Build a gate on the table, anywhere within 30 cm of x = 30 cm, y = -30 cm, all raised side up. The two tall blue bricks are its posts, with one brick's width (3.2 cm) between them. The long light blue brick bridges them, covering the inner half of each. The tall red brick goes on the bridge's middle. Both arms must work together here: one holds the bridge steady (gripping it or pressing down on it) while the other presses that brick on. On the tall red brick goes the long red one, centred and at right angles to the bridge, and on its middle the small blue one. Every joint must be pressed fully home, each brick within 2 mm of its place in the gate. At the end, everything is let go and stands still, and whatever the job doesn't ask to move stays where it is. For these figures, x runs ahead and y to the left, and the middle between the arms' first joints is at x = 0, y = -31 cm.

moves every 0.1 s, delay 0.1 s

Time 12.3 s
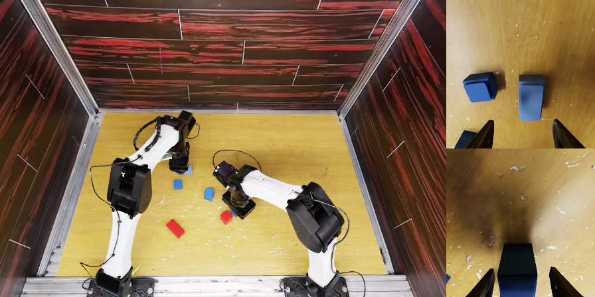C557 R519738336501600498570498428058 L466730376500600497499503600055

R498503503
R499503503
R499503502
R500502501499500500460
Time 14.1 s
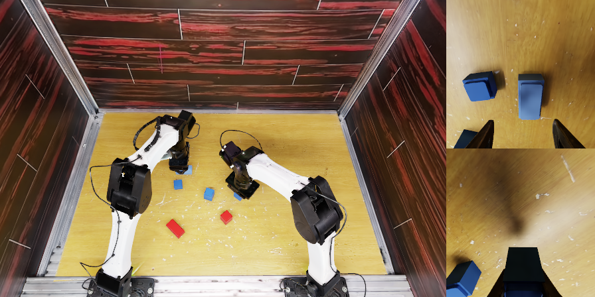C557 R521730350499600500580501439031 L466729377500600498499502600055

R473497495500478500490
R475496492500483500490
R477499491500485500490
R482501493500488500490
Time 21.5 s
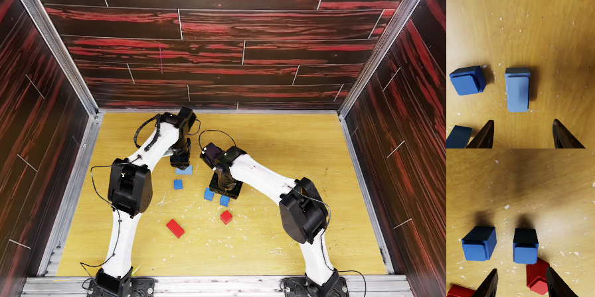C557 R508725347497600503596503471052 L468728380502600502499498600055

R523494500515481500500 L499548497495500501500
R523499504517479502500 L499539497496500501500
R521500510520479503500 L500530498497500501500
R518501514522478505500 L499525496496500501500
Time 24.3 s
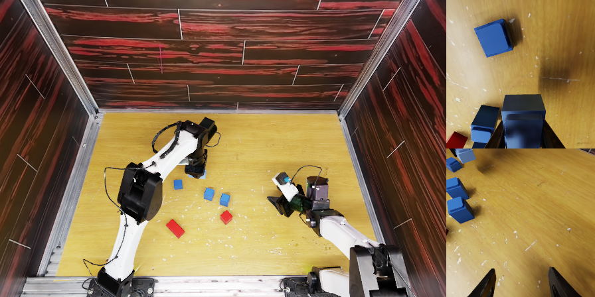C557 R550725349443560556570500571056 L484727367500600496515504599031

R497499500 L525482477502505499490
L530481475503506499490
L525481482504505498490
L527481479503506498490
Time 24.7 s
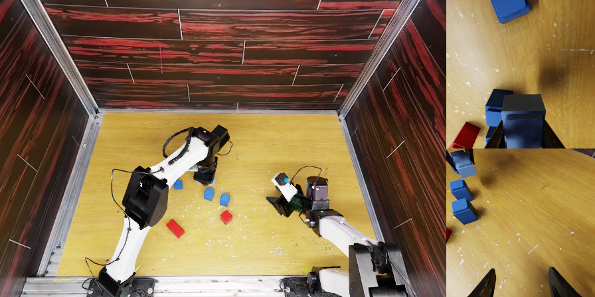C557 R549724349441559556569500573056 L492727360499600495522505597031

L527481479503506498490
L531481476503506498490
L524481482503504498490
L525481482503504498490
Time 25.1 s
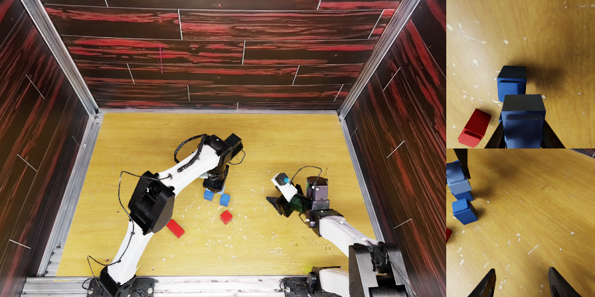C557 R549724349441558556569500573056 L501727353498600495530505595031

L522482486503503498490
L521483487503502498490
L518485489503502499490
L515492490
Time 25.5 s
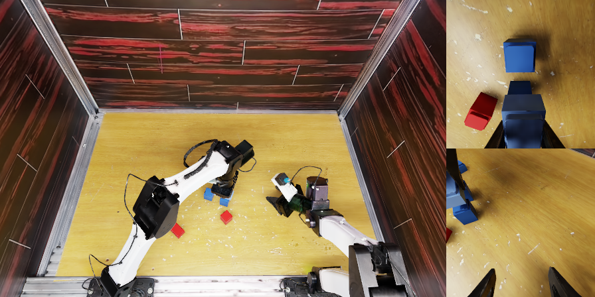C557 R549724349441558556569500573056 L508725348499600496535504594031

L511496493
L507500496
L506503498
L505503499
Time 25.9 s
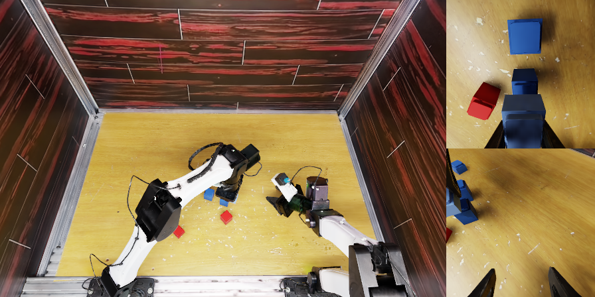C557 R549724349441559556569500573056 L512725345500600497536503593031

L501504501
L498504503
L495505505
L496504505
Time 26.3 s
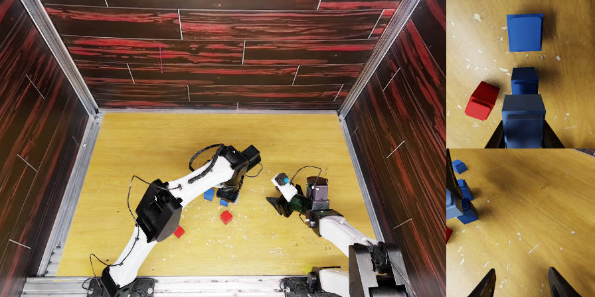C557 R549725349441559555569501573056 L512726345500600497536502593031

L497502504
L497500504
L497500504
L498499504
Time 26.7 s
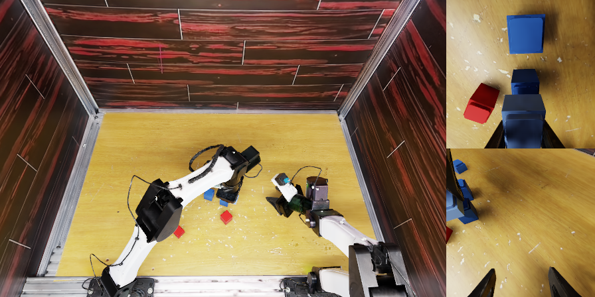C557 R549725348441559555569501573056 L512727345500600497536503593031

L498498504
L498498504
L499498503
L499498502
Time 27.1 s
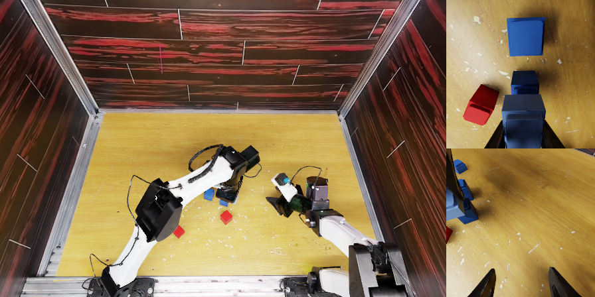C557 R549725348441559555569501573056 L511727345500600497535503593031

L500498502
L500498501
L501498501
hold
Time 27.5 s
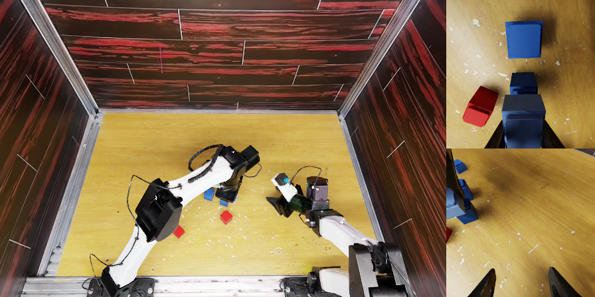C557 R549725349441559555569500573056 L511727345499600498536502593031

hold
hold
hold
hold
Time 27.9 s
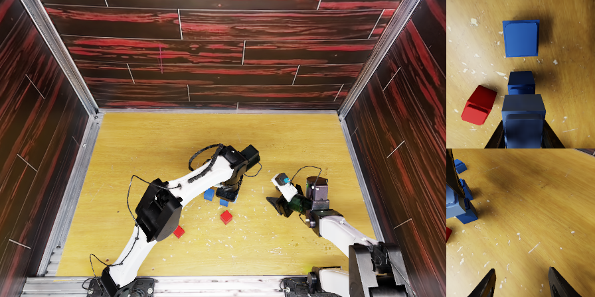C557 R549725349441559555569500573056 L511726346500600499536501593031

L491501503
L482501507
L476503509
L475501509
L481495508502501497490
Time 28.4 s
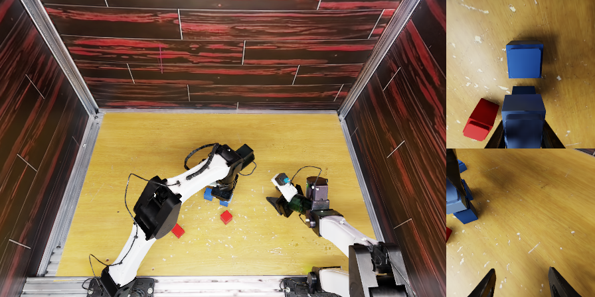C557 R549725349441559555569500573056 L506730347496600495535506594031

L492488506503501496490
L496492504504501495490
L499496504504501495490
L500497502504501495490
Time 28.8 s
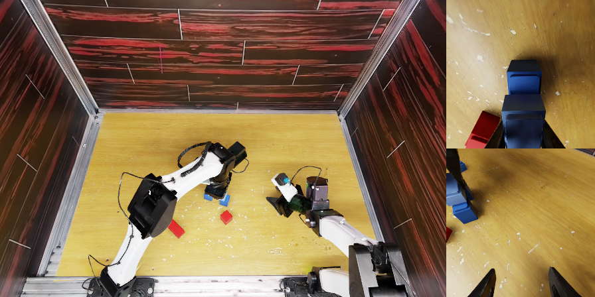C557 R549725349441559555569500573056 L501730349497600496535505593031

L501495503504500496490
L501496502503500497490
L501496502502500498490
L500496501
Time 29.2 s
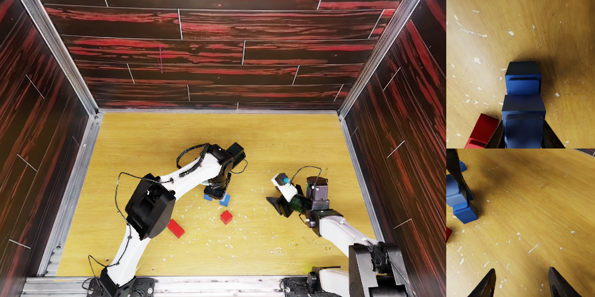C557 R549725349441559555569500573056 L501731349499600497536503593031

L500496501
L500496501
L500496500
L500496501
L500496500
L500496500
L500499500
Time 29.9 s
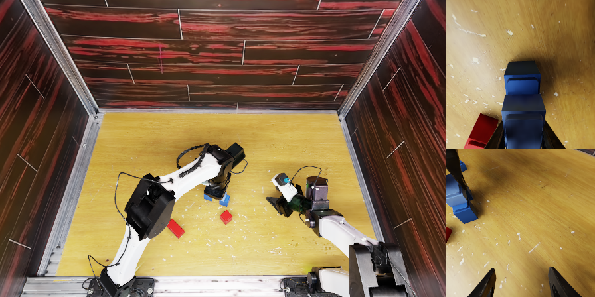C557 R549725349441559555569500573056 L501731349499600498536502593031

L499502500500500500490
L499505500499500501490
L499505499
L499505499
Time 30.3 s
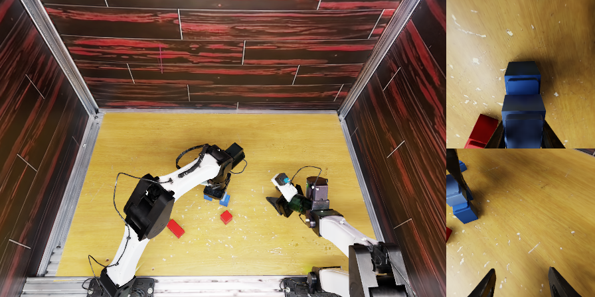C557 R549725349441559555569500573056 L501731349500600498536502593031

L499505499
L500505499
L499505499
L499505499
L499505499
L499505499
L500504499
L500504499
L499504499
L500504499
L500504499
L499504499
L500504499
L500504499
L500504499
L497512496497500502490
L494521494495500504490
L492527492493500505490
L490532489492500506490
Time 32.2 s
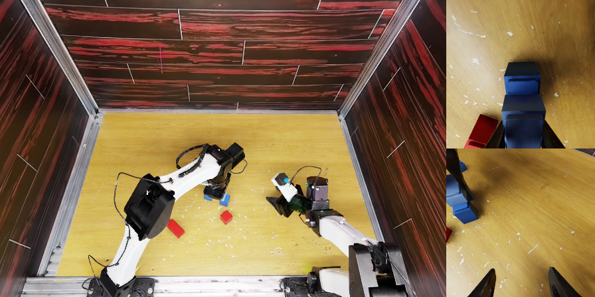C557 R549725349441559555569500573056 L501731349499600498536502593031

L488540486491500508490
L485549484489500509490
L482555481487500511490
L480561478486500512490
L480560478487500513490
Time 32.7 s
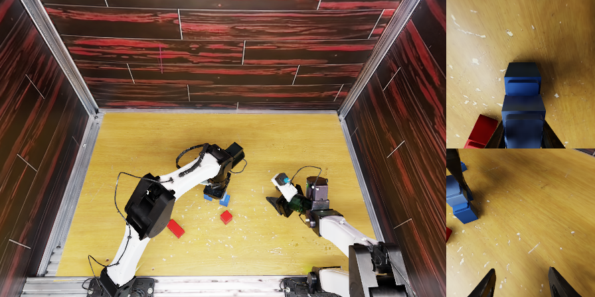C557 R549725349441559555569500573056 L501731350500600497536503593031

L481558479488500512490
L500500500500500500490
L500500500
L500501499
L499501499
L499501499499500500520
L499501499499500501520
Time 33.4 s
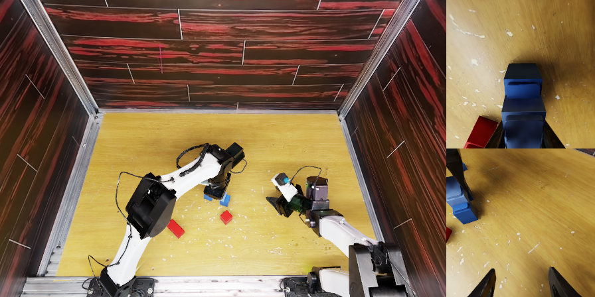C557 R549725349441559555569500573056 L501732350499600496536504593031

L499501499500500500517
L500497500
L501493501
L501492501
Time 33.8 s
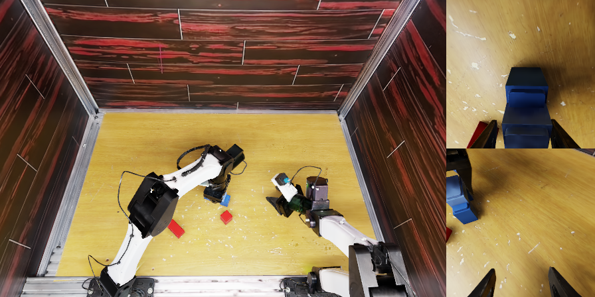C557 R549725349441559555569500573056 L501735349498600494536506593049

L501482501
L501471501
L502458500502502499500
L504448500502504498500
L504451492502510498500
L503459483501515499500
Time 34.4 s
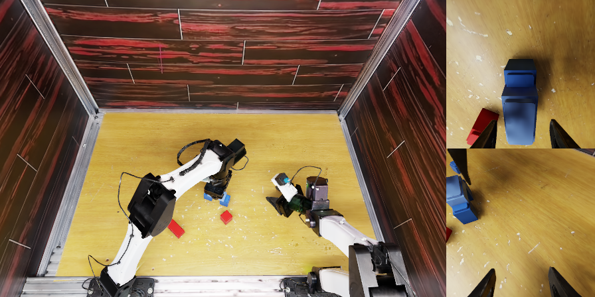C557 R549725349441559555569500573056 L502727350498600496537505593049

L504474472500520500500
L511486466501524499500
L513498463501526499500
L513504468502525498500
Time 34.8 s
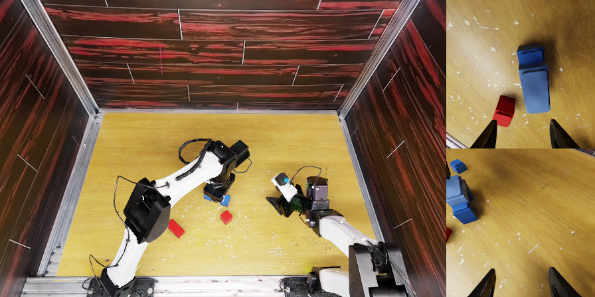C557 R549725349441559555569500573056 L503721342497600494553506584049

L513503481503519497500
L512502488504516496500
L512500492505514495500
L510499491504513495500
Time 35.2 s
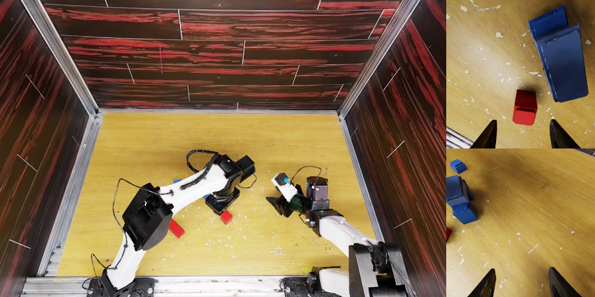C557 R549725349441559555569500573056 L505726334495600493569508572049

L511499493504510496500
L510498497504507496500
L509499498504505496500
L507500498503504497500
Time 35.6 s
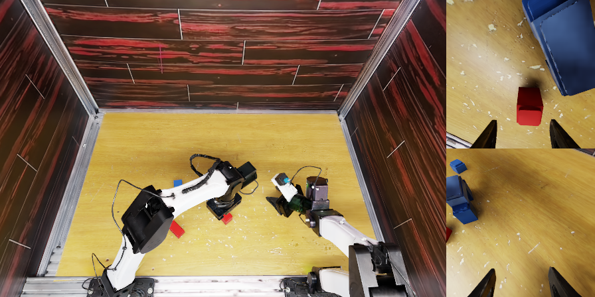C557 R549725349441559555569500573056 L507728331496600494575507566049

L507499498503503497500
L508499498504503497500
L506498498503503497500
L506496499503502497500
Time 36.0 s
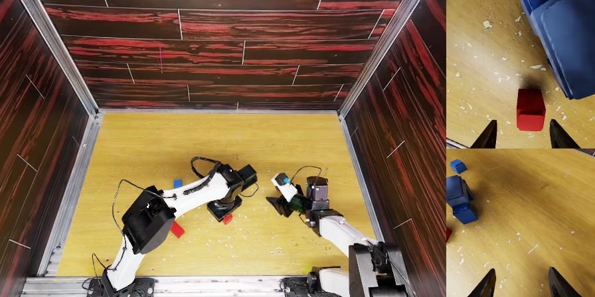C557 R549725349441559555569500573056 L507731330496600495576507564049

L506493501503502497500
L506492501503501497500
L505492500503501497500
L504492500503501497500
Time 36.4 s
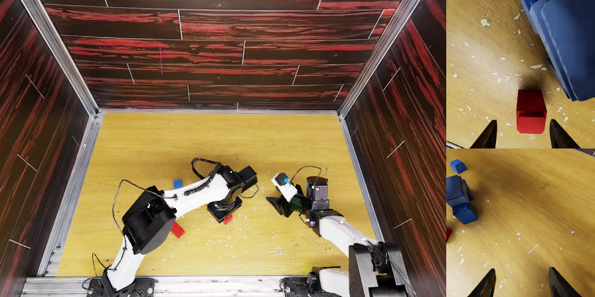C557 R549725349441559555569500573056 L507731330496600495577506564049

L504492500502501498500
L503494500
L502497501
L501498501
